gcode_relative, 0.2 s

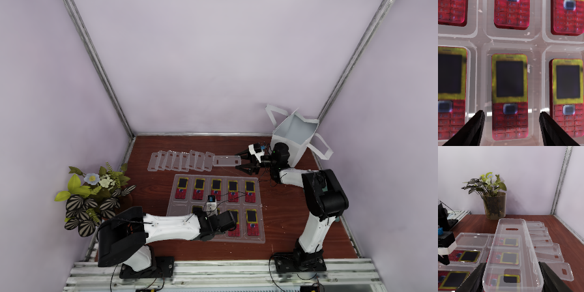R 365 -68 217, 3 100 -2, 100 -3 2, 54. L 158 43 52, 46 -13 -88, -7 -99 11, 62. Camera -127 56 903, 65 -5 -76, -4 -100 3

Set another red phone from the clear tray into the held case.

T1 G91 G1 X0.4 Y-0.6 Z1.3 A0.1 B0.8 C-0.1 S13.5
T2 G91 G1 X-0.3 Y0.1 Z0.5 A0.0 B0.0 C0.0 S61.9
